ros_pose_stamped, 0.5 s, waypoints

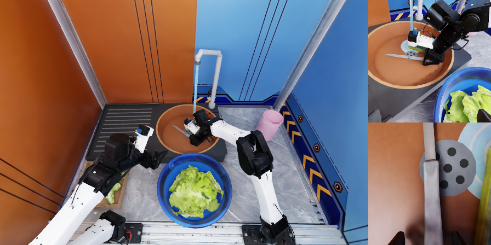R 455 -23 29, 28 30 -91, 71 -70 -1, 46. L 258 149 261, 67 -58 -46, -59 -80 15, 94. Camera -121 31 860, 65 1 -76, 1 -100 0
right_pose: {position: {x: 0.4547, y: -0.0227, z: 0.0294}, orientation: {x: -0.902, y: -0.378, z: -0.190, w: 0.086}}
right_gripper: {position: 0.0461}
left_pose: {position: {x: 0.2580, y: 0.1493, z: 0.2606}, orientation: {x: 0.822, y: -0.230, z: 0.471, w: 0.222}}
left_gripper: {position: 0.0936}

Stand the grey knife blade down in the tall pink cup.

right_pose: {position: {x: 0.4635, y: -0.0170, z: 0.0192}, orientation: {x: -0.901, y: -0.375, z: -0.200, w: 0.084}}
right_gripper: {position: 0.0448}
